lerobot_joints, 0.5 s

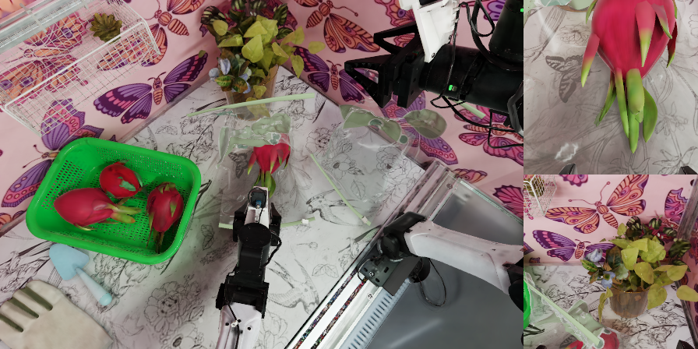R joints -15 58 91 -55 -14 -6, 272 -333 443, 93 1 -36, 1 -100 0, 70. L joints -57 114 61 25 -3 -2, 300 -137 88, 53 -70 -47, -80 -61 0, 55. Camera 163 7 749, 27 -29 -92, -73 -69 1
{"right_j1.pos": -14.6, "right_j2.pos": 58.0, "right_j3.pos": 91.2, "right_j4.pos": -55.3, "right_j5.pos": -14.1, "right_j6.pos": -5.8, "right_grip.pos": 78, "left_j1.pos": -57.3, "left_j2.pos": 113.8, "left_j3.pos": 60.5, "left_j4.pos": 24.8, "left_j5.pos": -3.4, "left_j6.pos": -1.7, "left_grip.pos": 61}

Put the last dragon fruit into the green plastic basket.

{"right_j1.pos": -14.6, "right_j2.pos": 58.0, "right_j3.pos": 91.2, "right_j4.pos": -55.3, "right_j5.pos": -14.1, "right_j6.pos": -5.8, "right_grip.pos": 77, "left_j1.pos": -57.2, "left_j2.pos": 129.8, "left_j3.pos": 83.7, "left_j4.pos": 10.0, "left_j5.pos": -2.2, "left_j6.pos": -1.5, "left_grip.pos": 61}
